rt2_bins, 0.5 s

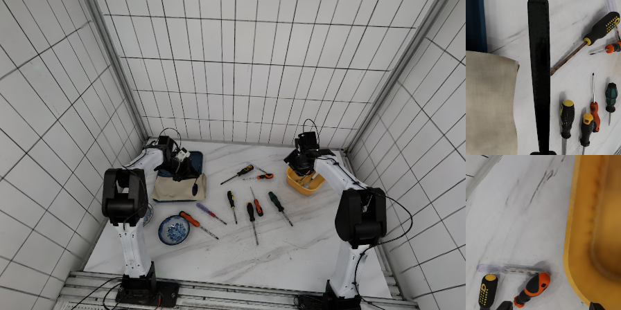R 511 -207 130, 53 14 -83, -51 -73 -45, 50. L 437 213 101, 20 -67 -71, 14 -70 70, 5. Camera -107 21 857, 67 4 -74, 8 -100 2

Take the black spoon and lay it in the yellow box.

0 111 181 131 175 107 142 117 108 94 140 54 123 127 255
